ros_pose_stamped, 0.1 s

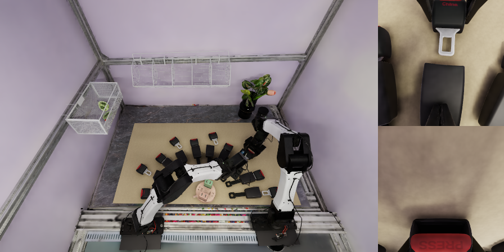R 347 -275 25, -19 20 -96, -77 -63 2, 50. L 262 -169 44, 43 -44 -79, -73 -68 -1, 0. Camera -111 69 912, 61 0 -79, -3 -100 -2
right_pose: {position: {x: 0.3474, y: -0.2755, z: 0.0255}, orientation: {x: -0.894, y: 0.426, z: 0.129, w: 0.052}}
right_gripper: {position: 0.0501}
left_pose: {position: {x: 0.2619, y: -0.1687, z: 0.0435}, orientation: {x: 0.867, y: -0.378, z: 0.299, w: 0.123}}
left_gripper: {position: 0.0000}

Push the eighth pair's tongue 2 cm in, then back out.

right_pose: {position: {x: 0.3463, y: -0.2735, z: 0.0299}, orientation: {x: -0.892, y: 0.433, z: 0.118, w: 0.057}}
right_gripper: {position: 0.0343}
left_pose: {position: {x: 0.2530, y: -0.1530, z: 0.0197}, orientation: {x: 0.874, y: -0.385, z: 0.276, w: 0.106}}
